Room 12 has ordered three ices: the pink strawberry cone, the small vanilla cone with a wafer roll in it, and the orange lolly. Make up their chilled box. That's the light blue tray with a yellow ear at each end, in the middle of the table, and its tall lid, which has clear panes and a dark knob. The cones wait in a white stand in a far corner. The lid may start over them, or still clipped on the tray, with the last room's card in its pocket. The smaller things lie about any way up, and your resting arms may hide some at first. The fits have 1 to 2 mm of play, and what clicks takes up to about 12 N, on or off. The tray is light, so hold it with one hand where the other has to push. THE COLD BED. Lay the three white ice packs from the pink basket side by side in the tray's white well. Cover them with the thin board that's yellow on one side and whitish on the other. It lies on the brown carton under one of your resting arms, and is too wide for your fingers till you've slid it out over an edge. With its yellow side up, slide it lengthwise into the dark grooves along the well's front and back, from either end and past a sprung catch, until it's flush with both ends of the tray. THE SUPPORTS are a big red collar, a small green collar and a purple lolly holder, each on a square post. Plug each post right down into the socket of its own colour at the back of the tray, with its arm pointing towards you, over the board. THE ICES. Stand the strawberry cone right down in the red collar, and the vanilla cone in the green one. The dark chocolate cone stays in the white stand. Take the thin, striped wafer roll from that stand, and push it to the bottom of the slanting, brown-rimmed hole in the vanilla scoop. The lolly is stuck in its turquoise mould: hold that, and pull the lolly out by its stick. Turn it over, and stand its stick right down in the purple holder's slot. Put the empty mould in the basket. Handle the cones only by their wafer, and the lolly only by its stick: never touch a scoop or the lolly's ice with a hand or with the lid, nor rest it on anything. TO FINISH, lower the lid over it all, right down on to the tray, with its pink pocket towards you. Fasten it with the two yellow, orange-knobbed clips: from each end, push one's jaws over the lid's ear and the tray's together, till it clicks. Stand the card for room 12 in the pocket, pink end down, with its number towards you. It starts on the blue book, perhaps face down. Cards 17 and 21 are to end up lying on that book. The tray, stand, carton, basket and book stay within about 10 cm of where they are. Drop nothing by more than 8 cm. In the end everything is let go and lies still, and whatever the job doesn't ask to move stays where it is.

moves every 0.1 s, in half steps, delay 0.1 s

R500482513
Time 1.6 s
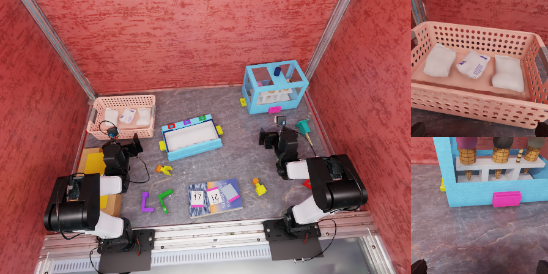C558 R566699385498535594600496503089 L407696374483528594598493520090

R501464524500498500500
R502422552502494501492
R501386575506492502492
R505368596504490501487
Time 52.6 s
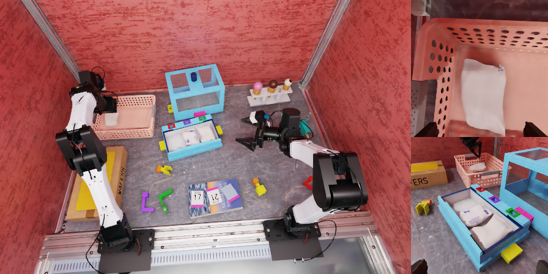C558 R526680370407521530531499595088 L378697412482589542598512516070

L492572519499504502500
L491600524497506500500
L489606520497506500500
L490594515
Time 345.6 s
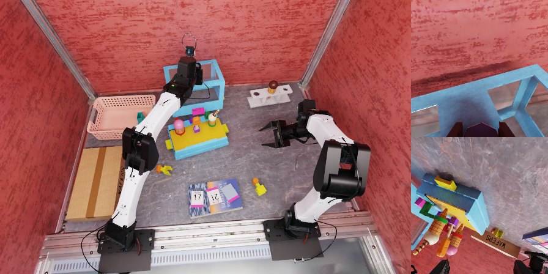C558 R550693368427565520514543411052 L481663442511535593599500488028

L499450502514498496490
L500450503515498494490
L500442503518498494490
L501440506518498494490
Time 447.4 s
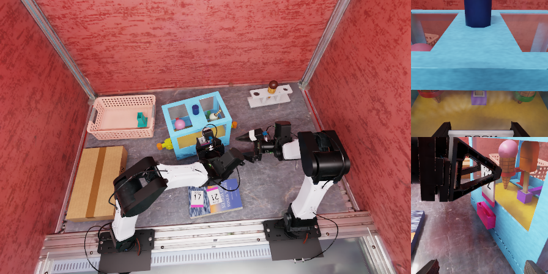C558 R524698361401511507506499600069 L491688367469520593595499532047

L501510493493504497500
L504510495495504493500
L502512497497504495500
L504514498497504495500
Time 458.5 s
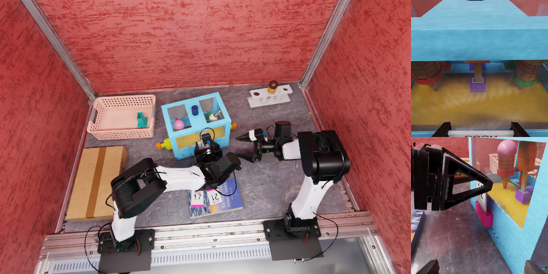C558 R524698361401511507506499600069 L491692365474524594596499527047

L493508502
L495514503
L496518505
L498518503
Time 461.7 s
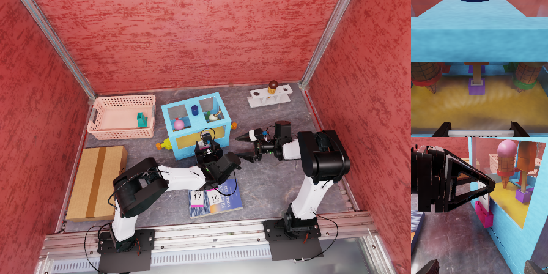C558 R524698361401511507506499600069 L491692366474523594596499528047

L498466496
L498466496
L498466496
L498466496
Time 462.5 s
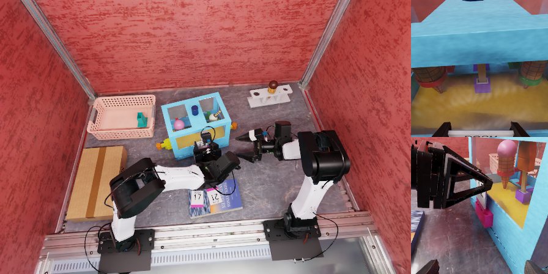C558 R524698361401511507506499600069 L489692365472525593596505527047

L507472503510498490500
L506472505510496490500
L506474505510496490500
L505480504509496492500
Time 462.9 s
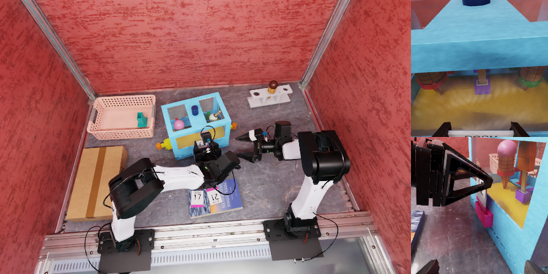C558 R524698361401511507506499600069 L490690366473524593596503527047

L502488501507496495500
L500494500
hold
hold
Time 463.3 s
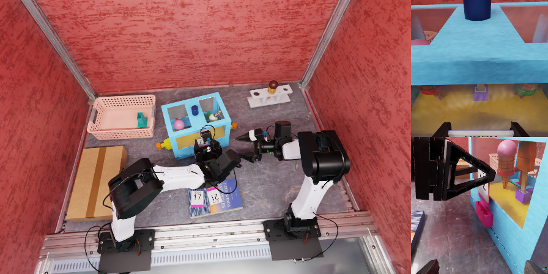C558 R524698361401511507506499600069 L490688366472522593596501529047

hold
hold
L500504500
L500504500
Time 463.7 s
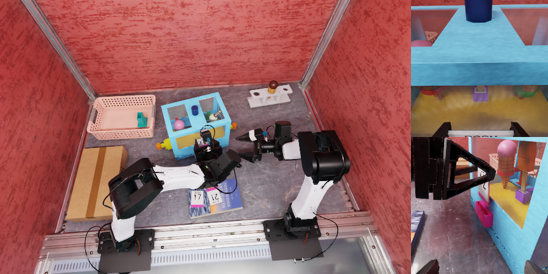C558 R524698361401511507506499600069 L490688366472522593596500529047

L500504500
L500504500
hold
L500502500496502499500
L500502500493502497500
L500508500494502498500
L502514501494502498500
L501520498494504498500
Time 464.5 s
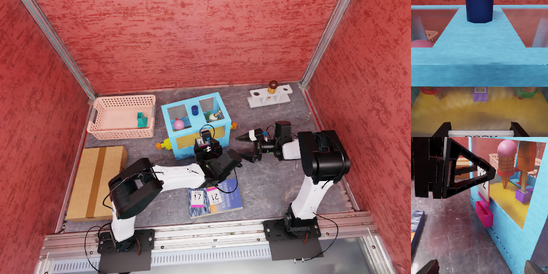C558 R524698361401511507506499600069 L490688366471522593595499530047

L503524500496504499500
L503524500494504501500
L500524500494504501500
L500524500494504501500
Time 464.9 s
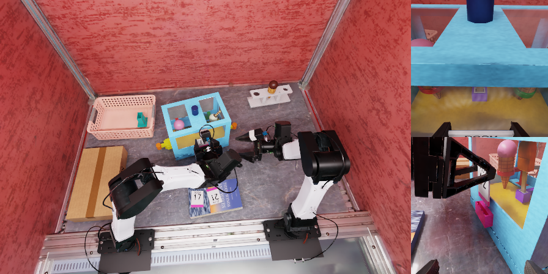C558 R524698361401511507506499600069 L490688366471523593595497530047

L500524500494504501500
L501524498493504502500
L500524497493504502500
L500522497495502503500
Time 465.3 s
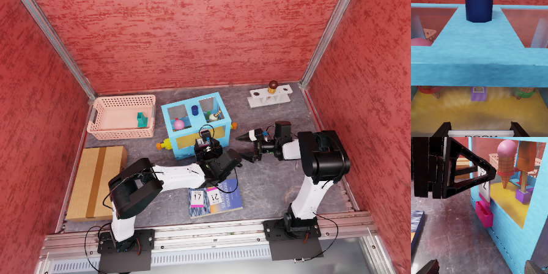C558 R524698361401511507506499600069 L491688366472523593596497529047

L498520499
L498514499
L498512499
L498506499
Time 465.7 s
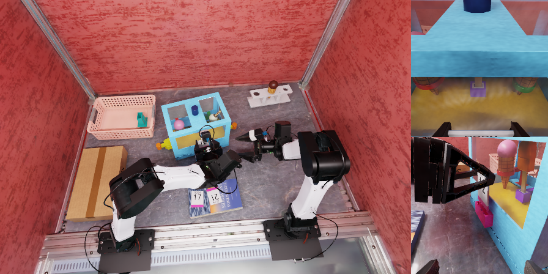C558 R524698361401511507506499600069 L491690366473525593596498528047

hold
hold
hold
hold
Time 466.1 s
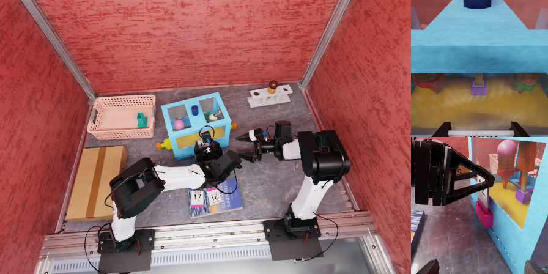C558 R524698361401511507506499600069 L491691366473525593596498528047

L501502498503500502500
L502502497503500505500
L501502498505500504500
L501496498
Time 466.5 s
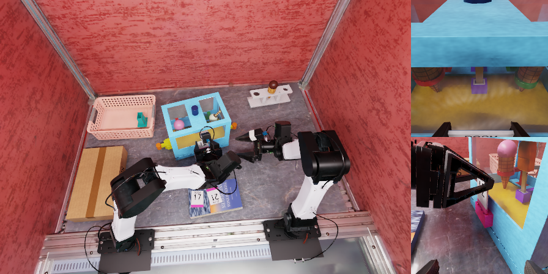C558 R524698361401511507506499600069 L490692365473525593596500528047

L500496500
L500500500
L500504500
L498508499
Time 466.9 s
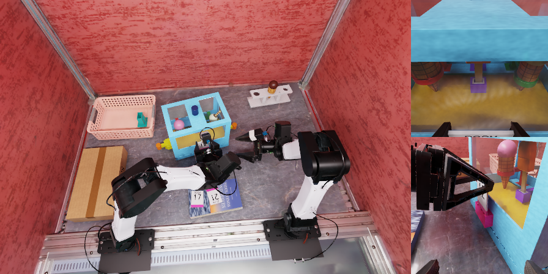C558 R524698361401511507506499600069 L491693366473524593596498528047

L498512499
L498516499
L498516499
L498516499498500506500
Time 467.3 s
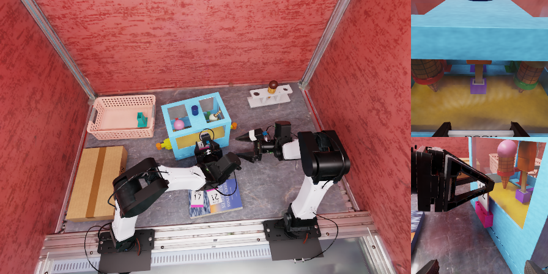C558 R524698361401511507506499600069 L491693366472522594596496529047

L500516497497502507500
L500516497497502507500
L500516497497502507500
L498516499495502506500
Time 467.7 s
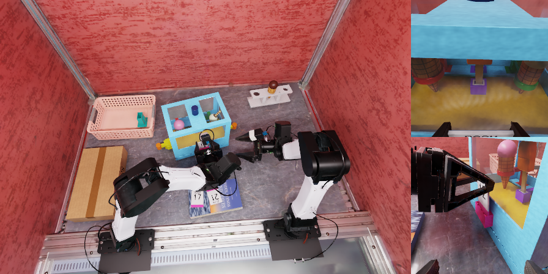C558 R524698361401511507506499600069 L491693366472521594595496530047

L498516499495502506500
L498514499494502508500
L500514497494504508500
L500514497495504506500
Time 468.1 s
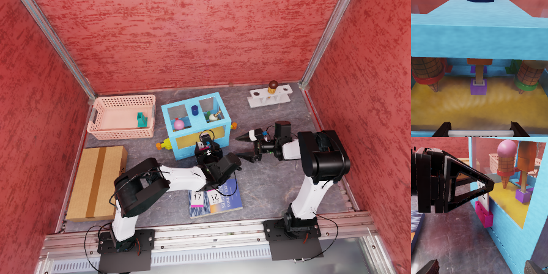C558 R524698361401511507506499600069 L491693366471520594595496530047

L500514497493502505500
L498512499495502503500
L498512499495502503500
L498512499495502503500
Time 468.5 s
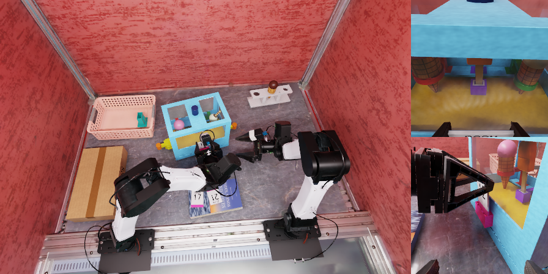C558 R524698361401511507506499600069 L491693365472520594595496530047

L500512497495502503500
L500512497495502503500
L500510497495502503500
L498510499496502505500
L498510499496502505500
L498510499496502505500
L500510497496502505500
L500502497496502505500
L498494499496502505500
L498484499496502505500
L498476499496502505500
L498470499496502505500
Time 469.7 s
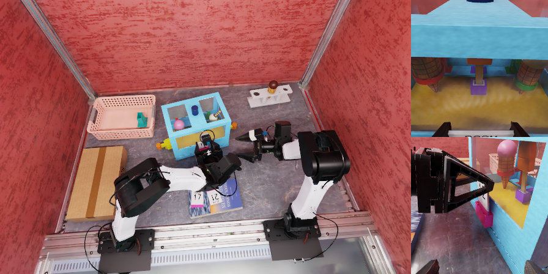C558 R524698361401511507506499600069 L491693365471521594595497530047

L498462499
L498464499
L498464499
L499464502
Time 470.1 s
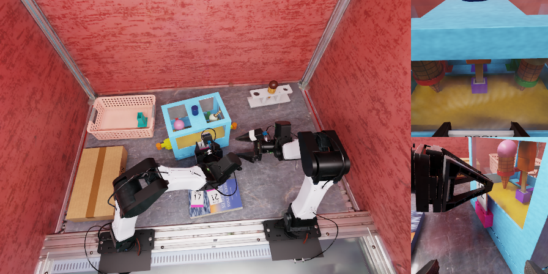C558 R524698361401511507506499600069 L490693365472524593596503528047

L500458503506498492500
L500454503510496490500
L500452503510496490500
L500452503513494490500
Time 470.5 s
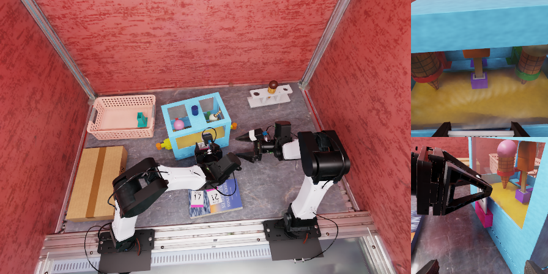C558 R524698361401511507506499600069 L491694365473526593596505526047

L500452503513494490500
L500454503513494490500
L500456503513494490500
L499464504513494490500
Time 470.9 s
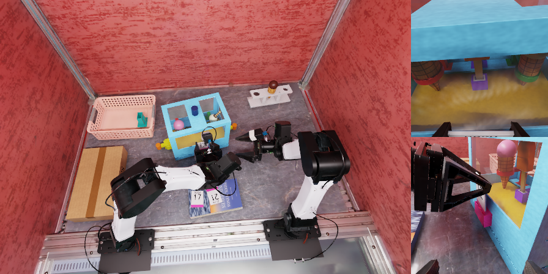C558 R524698361401511507506499600069 L490692365473526593596505526047

L503480505510496490500
L503492505506498492500
L505498504504500495500
L505502504
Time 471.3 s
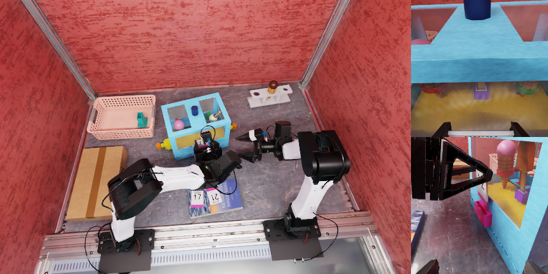C558 R524698361401511507506499600069 L490688365472523593596501529047

L503504502
L502506501
L500508500
L500508500
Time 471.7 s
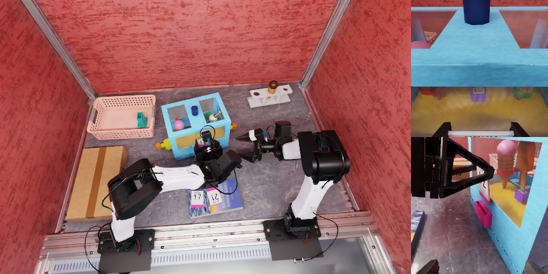C558 R524698361401511507506499600069 L491688365472522594596499529047

L500508500
L500508500
L500508500
L499508502495500503500
L498510503491500505500
L498510503488500508500
L500510503487500507500
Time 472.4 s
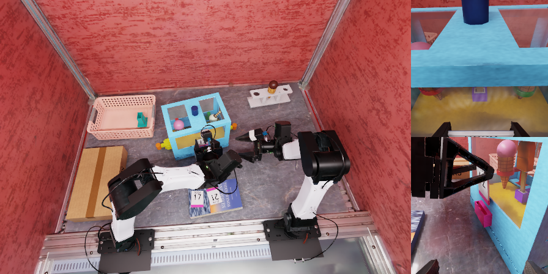C558 R524698361401511507506499600069 L491687365472523593596502529047

L499512502485500509500
L497514500485500509500
L497516500484500510500
L497516500483500509500
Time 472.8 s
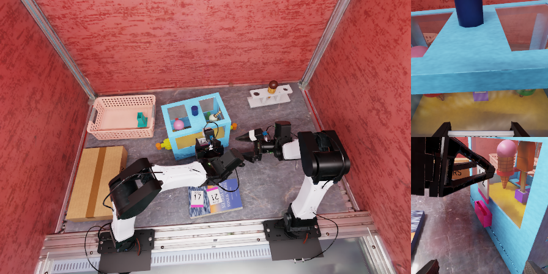C558 R524698361401511507506499600069 L491687365470525592595508529047

L497518500484500508500
L494518501485500506500
L493524499488500506500
L493526502490500503500
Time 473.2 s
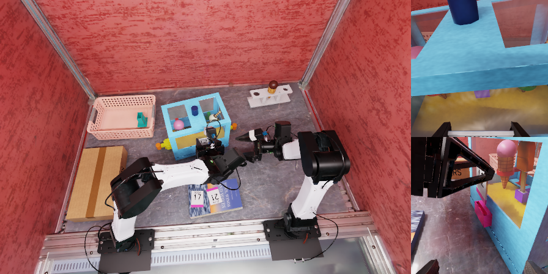C558 R524698361401511507506499600069 L491687365469529591595514528047

L495526503493500499500
L495524503
L496522502
L496520502
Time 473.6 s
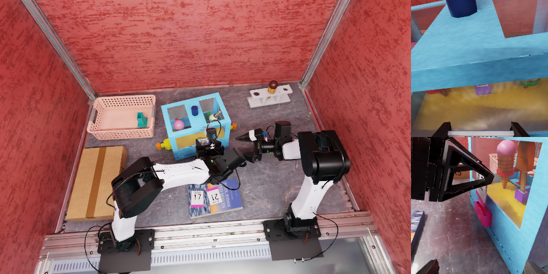C558 R524698361401511507506499600069 L491689365469530590595515527047

L496520502
L496518502
L496518502
L496518502
L496516502
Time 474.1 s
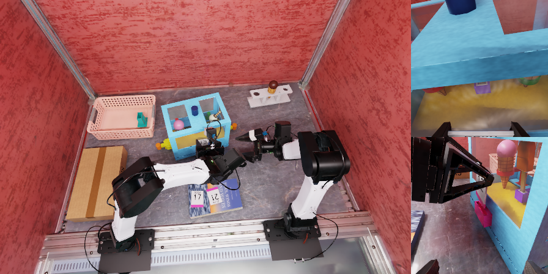C558 R524698361401511507506499600069 L491690365469531590595515527047

L494512501
L497506500
hold
hold
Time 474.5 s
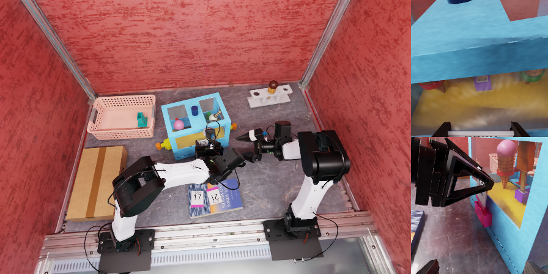C558 R524698361401511507506499600069 L490691365469532590595514527047

hold
L500502500
L502504501
L502506501
L502508501
L502508501
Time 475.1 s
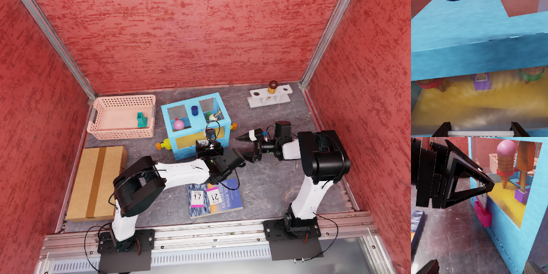C558 R524698361401511507506499600069 L491692366469532590595514527047

L502508501
L502506501
hold
hold
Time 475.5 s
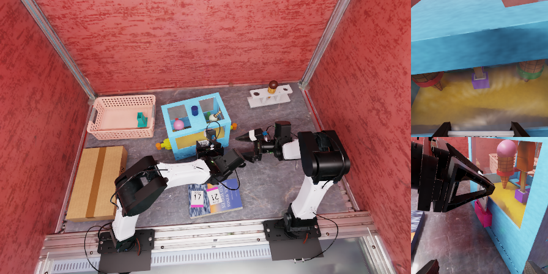C558 R524698361401511507506499600069 L491693366469532590595514527047

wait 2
L504500498
L507500498502500501500
L510498497
L511496499
L508496499503502500500
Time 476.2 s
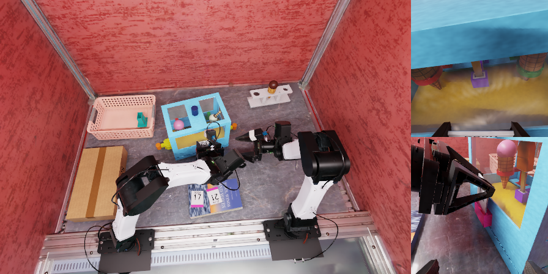C558 R524698361401511507506499600069 L491694366469532590595514528047

L506496499502502497500
L506494499
L503496500504500495500
L503494500
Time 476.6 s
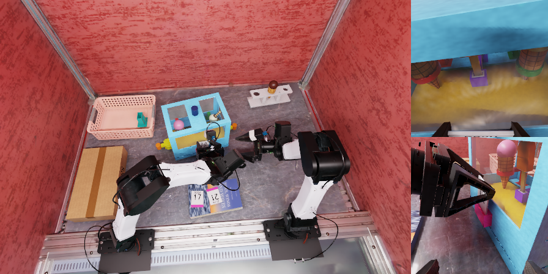C558 R524698361401511507506499600069 L491695366470532590595513528047

L503494500504502495500
L503496500503502493500
L503494500503502493500
L503490500503502493500
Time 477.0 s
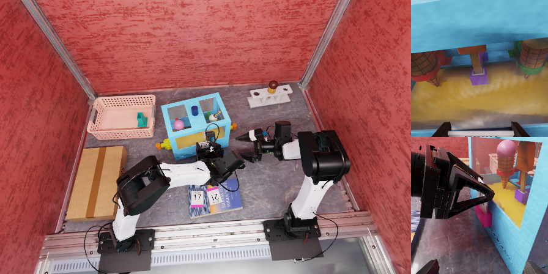C558 R524698361401511507506499600069 L491696366470532590595511528047

L503488500503500493500
L503488500503502493500
L501488498505502491500
L500488500503502490500
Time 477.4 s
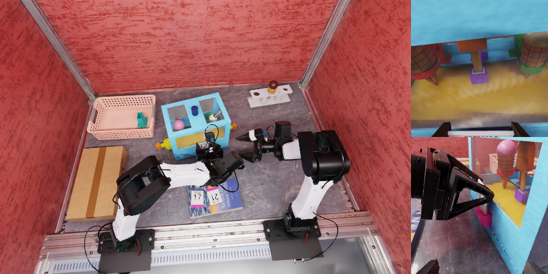C558 R524698361401511507506499600069 L491697366471531590596510528047

L501488498503502490500
L501486498502502491500
L501486498503502490500
L501484498502502491500
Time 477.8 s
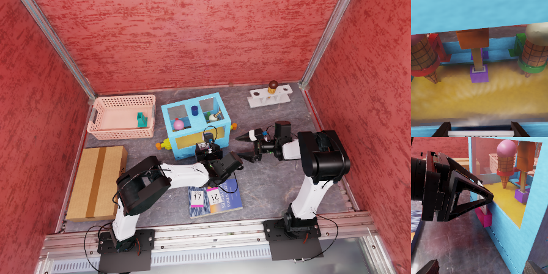C558 R524698361401511507506499600069 L490698366471531591596508528047

L503482500502502491500
L503480500501502493500
L503480500501502493500
L503480500502502494500
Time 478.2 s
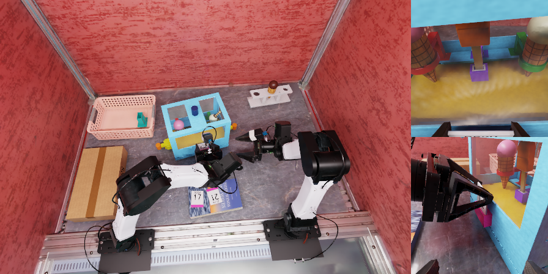C558 R524698361401511507506499600069 L490698366472532591596506527047

L503482500
L503488500
L503494500
L503498500
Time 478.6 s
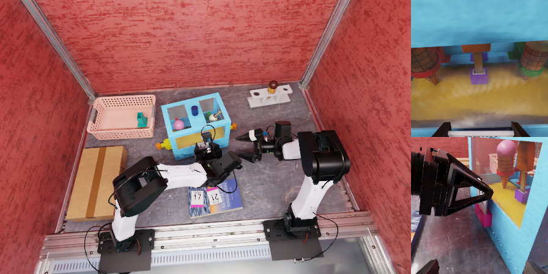C558 R524698361401511507506499600069 L490696365473532591596504527047

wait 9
L499500502501498496500
L497502500502498494500
L497506500502500491500
L496508499503500490500
L496510499502500491500
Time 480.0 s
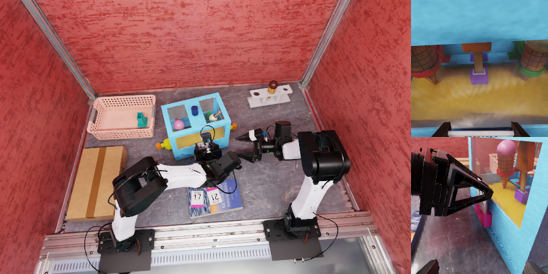C558 R524698361401511507506499600069 L490696365473531591596503527047

L497514500501500493500
L499518502
L499520502
L499518502
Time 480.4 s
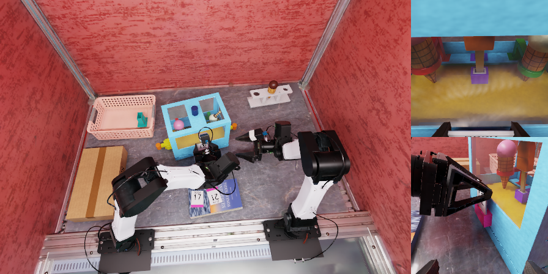C558 R524698361401511507506499600069 L490697365474530592596499527047

L499518502
L499518502
L499518502
L499516502
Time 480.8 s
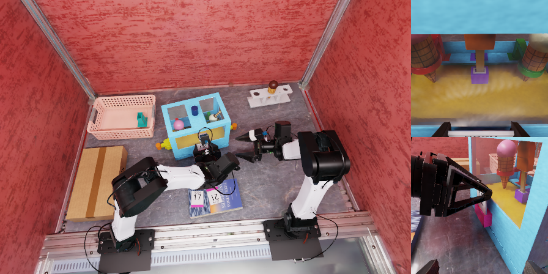C558 R524698361401511507506499600069 L490697365474530592596499527047

L499516502
L499516502
L499516502
L500516503
L502514501
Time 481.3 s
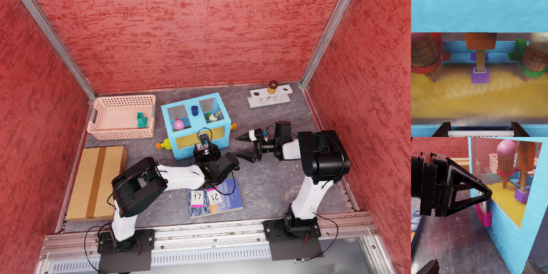C558 R524698361401511507506499600069 L490697365474530592596498527047

L502514501
L500510500
L501504498
hold
